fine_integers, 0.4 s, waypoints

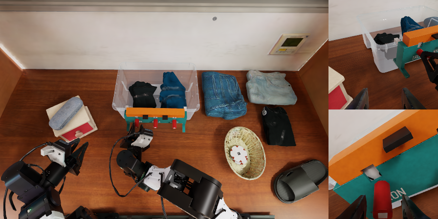R 350 93 126, 99 2 -11, -4 -86 -51, 32. L 249 265 219, 88 -39 -26, -41 -91 1, 32. Camera 60 -15 820, 47 -1 -88, 0 -100 1
35040,9340,12569,-20306,5402,-18084,3205,24882,26508,21892,22564,-4713,17292,3208

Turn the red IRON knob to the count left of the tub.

35567,9750,12351,-20400,5156,-17858,1034,24887,26517,21903,22564,-4714,17293,3190
